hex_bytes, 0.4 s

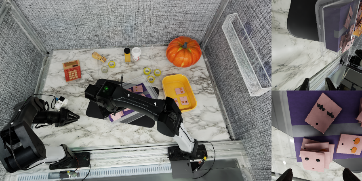R -106 760 297, 1 99 15, 91 -7 41, 70. L -309 788 261, 75 64 17, 62 -77 16, 24. Camera 889, 0 88 48, 100 0 0

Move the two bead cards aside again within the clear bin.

8027F880280E7FA7ED427800800800800800800BBD
